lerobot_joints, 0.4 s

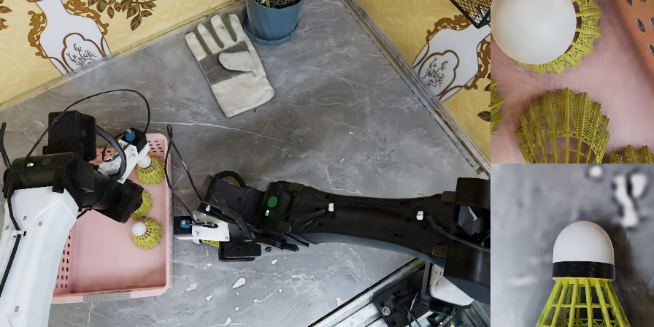R joints 42 104 62 -27 -10 -20, 266 -23 29, 15 34 -93, 90 -43 -1, 63. L joints -23 125 105 -63 8 31, 408 106 74, 6 -17 -98, -81 -58 5, 44. Camera 159 -3 745, 28 -16 -95, -49 -87 0
{"right_j1.pos": 42.4, "right_j2.pos": 104.4, "right_j3.pos": 61.6, "right_j4.pos": -27.5, "right_j5.pos": -10.0, "right_j6.pos": -19.6, "right_grip.pos": 69, "left_j1.pos": -22.7, "left_j2.pos": 125.1, "left_j3.pos": 105.2, "left_j4.pos": -63.1, "left_j5.pos": 7.9, "left_j6.pos": 31.1, "left_grip.pos": 48}

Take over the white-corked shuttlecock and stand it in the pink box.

{"right_j1.pos": 40.5, "right_j2.pos": 91.6, "right_j3.pos": 58.8, "right_j4.pos": -25.8, "right_j5.pos": -14.2, "right_j6.pos": -20.6, "right_grip.pos": 63, "left_j1.pos": -16.3, "left_j2.pos": 121.6, "left_j3.pos": 109.3, "left_j4.pos": -69.6, "left_j5.pos": 24.7, "left_j6.pos": 38.0, "left_grip.pos": 49}
